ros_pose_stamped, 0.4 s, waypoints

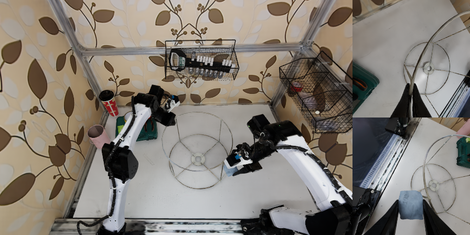R 175 -172 232, -6 61 -79, 95 27 14, 43. L 453 37 198, 16 -51 -85, -71 -65 26, 4. Camera -107 42 879, 66 -3 -75, -9 -100 -4
right_pose: {position: {x: 0.1749, y: -0.1724, z: 0.2322}, orientation: {x: -0.551, y: -0.769, z: -0.243, w: 0.216}}
right_gripper: {position: 0.0434}
left_pose: {position: {x: 0.4533, y: 0.0370, z: 0.1983}, orientation: {x: 0.892, y: -0.357, z: 0.174, w: 0.214}}
left_gripper: {position: 0.0039}

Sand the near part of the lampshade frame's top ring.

right_pose: {position: {x: 0.1907, y: -0.1638, z: 0.2572}, orientation: {x: -0.555, y: -0.766, z: -0.231, w: 0.226}}
right_gripper: {position: 0.0000}
left_pose: {position: {x: 0.4533, y: 0.0370, z: 0.1963}, orientation: {x: 0.894, y: -0.352, z: 0.174, w: 0.217}}
left_gripper: {position: 0.0000}
